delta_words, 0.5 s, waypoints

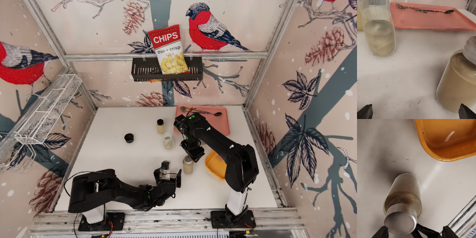R 65 731 375, 7 99 -9, 53 -12 -84, 52. L -41 815 342, 30 36 88, 95 -13 -27, 86. Camera 883, -1 76 65, 100 1 0

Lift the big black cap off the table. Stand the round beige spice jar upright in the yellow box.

R left 15 up 38 near 12 tipaway 12 ccw 11 tipright 3 close 1 L left 33 up 3 away 24 tipnear 13 ccw 2 tipright 2 open 1
